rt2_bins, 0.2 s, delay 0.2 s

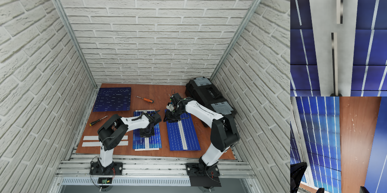R 289 -99 107, -4 41 -91, 4 -91 -41, 40. L 208 49 19, -1 1 -100, 6 -100 -1, 3. Camera -122 63 878, 64 0 -77, 1 -100 0

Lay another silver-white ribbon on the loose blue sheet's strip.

0 128 128 128 128 128 128 145 128 128 128 128 128 128 207
